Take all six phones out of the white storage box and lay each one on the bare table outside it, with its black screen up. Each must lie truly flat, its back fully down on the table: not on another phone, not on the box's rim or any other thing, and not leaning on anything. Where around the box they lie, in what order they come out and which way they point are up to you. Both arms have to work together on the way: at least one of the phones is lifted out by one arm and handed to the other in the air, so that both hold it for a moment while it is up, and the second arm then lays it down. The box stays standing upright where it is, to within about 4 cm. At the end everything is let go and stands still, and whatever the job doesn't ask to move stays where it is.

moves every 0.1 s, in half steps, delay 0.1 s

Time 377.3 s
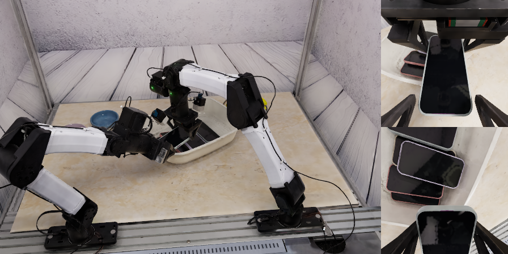C537 R492683483509599507576498435075 L476680466553559561576498435087

L513508513
L508506509
L505506504
L502506501
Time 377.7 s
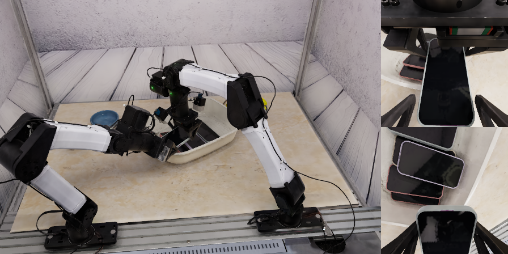C537 R492683483510599507576498435075 L477680468553559561576498435087

L502508501
L503508500
L503508500
L500508500
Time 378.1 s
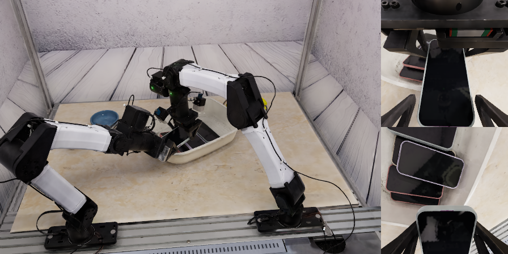C537 R492683483510599507576497435075 L478680468553559561576498435087

L500504500
hold
hold
hold
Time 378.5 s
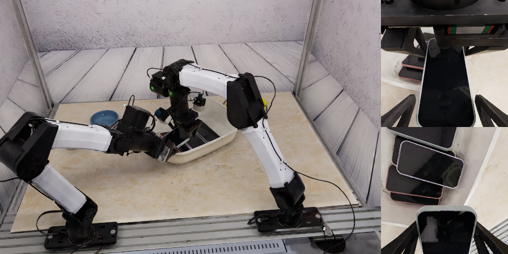C537 R492683483510599507576497435075 L478681468554559560575499434087

L500502500500500500460
L500502500500500500460
L500500500500498500460
L499500502500498500460
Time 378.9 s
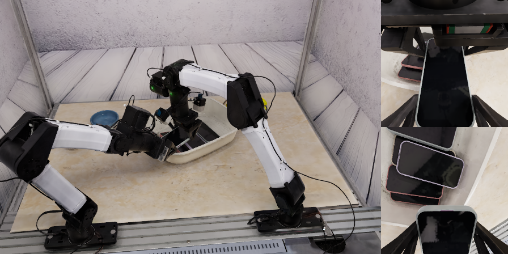C537 R492683483510599507575497434075 L478681468554559559575499433074

L499502502500498500460
hold
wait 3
R500500500500498500514
R500500500500500500513
